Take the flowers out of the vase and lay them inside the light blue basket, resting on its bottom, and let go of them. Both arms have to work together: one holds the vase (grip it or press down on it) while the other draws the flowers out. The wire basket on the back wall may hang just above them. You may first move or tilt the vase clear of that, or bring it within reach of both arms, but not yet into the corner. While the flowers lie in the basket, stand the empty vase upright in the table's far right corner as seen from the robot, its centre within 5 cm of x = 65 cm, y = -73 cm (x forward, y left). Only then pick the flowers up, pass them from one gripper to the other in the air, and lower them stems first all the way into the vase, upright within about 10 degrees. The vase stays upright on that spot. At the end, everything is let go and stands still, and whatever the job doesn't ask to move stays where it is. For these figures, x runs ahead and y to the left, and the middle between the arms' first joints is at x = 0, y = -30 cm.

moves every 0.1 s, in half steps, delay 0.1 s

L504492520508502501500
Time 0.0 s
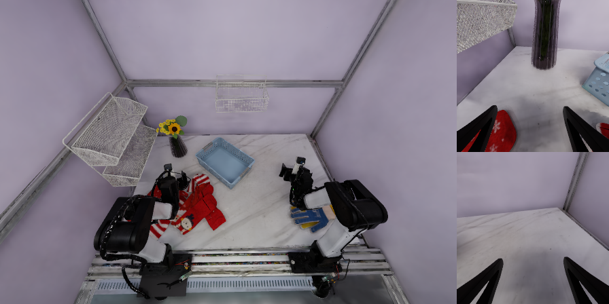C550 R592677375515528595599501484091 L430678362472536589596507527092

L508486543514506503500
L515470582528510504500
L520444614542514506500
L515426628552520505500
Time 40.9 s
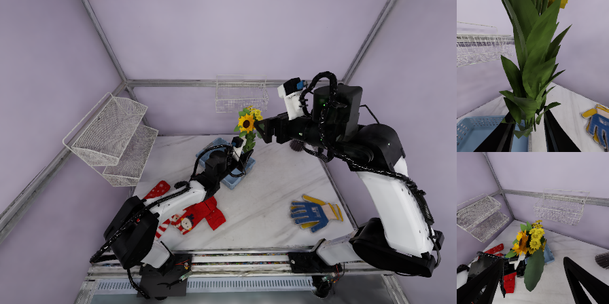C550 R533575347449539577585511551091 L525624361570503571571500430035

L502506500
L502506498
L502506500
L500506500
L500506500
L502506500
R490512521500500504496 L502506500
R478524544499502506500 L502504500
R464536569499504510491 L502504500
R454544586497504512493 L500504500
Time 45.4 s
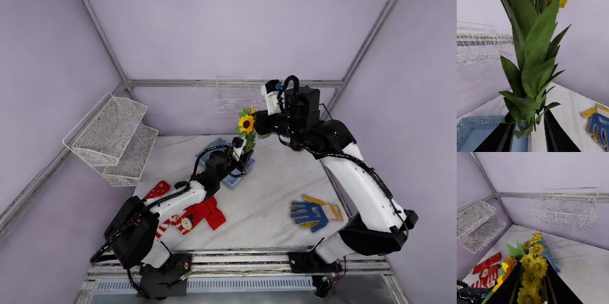C550 R525584364450537578586517548028 L525625361571504571571500429035

hold
hold
hold
L500502500500498500530
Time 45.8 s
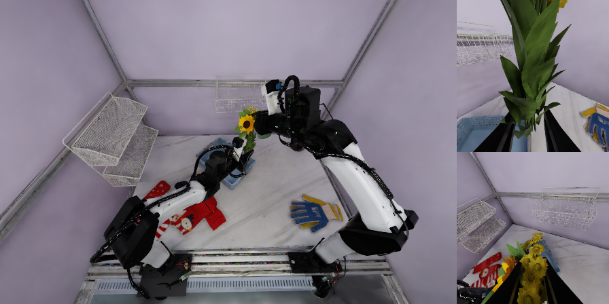C550 R525584363450537578586517548028 L526625361571504571571500429035

L498502500500498500530
L498502500500498500526
R503498508 L498498500
R509496511504506498490 L498496500
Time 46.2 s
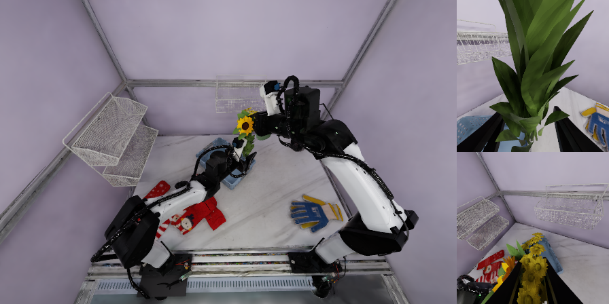C550 R524584362447538575584518551028 L526626361571504570571500429064

R509496511504506498490 L498496500
R524492524506508499490 L483496486500498500507
R543486538506510499490 L470496471500500500507
R575480559510512499490 L446496447500500500514
R604478575512514499490 L432488428502500498510
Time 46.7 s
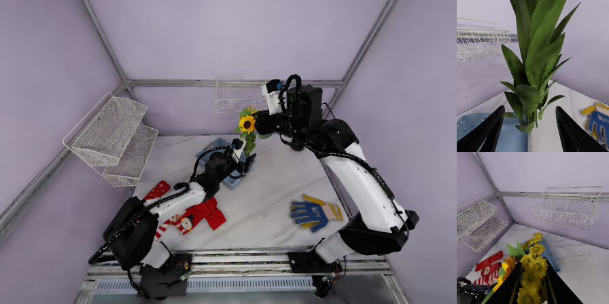C550 R527582364449537578586517548028 L524627359571505571571500429073

R619490581510514497490 L428480427504500496513
R622490579510512497490 L431482436504500498509
R620490573512510497490 L448492453500500500508
R618490573514508497490 L463506465
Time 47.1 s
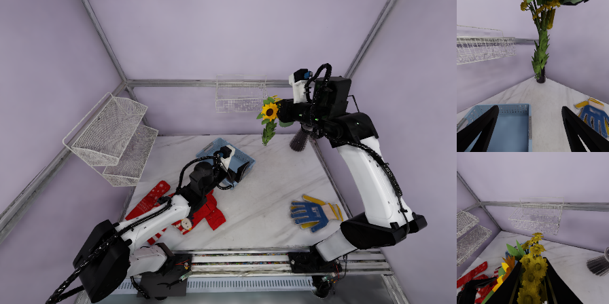C550 R550579376460533585592515537028 L514623348570502571571500430089

R620494575514506497490 L480512478
R622498577514506497490 L489516487
R624498577514506497490 L493514493
R626498575516506497490 L493508493
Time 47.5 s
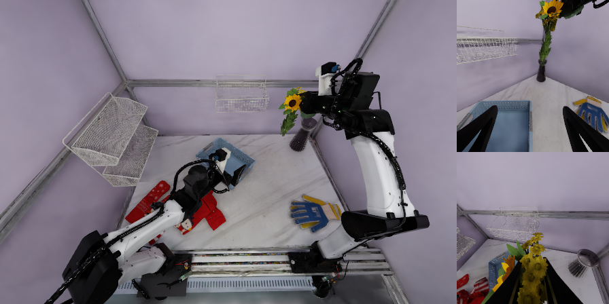C550 R573578386469528591595513529028 L511623346570503572572500430091

R626494571518506498490 L495506493
R628494570518508498490 L495506492
R626494569518508498490 L495504493
R626496569518508498490 L496500496
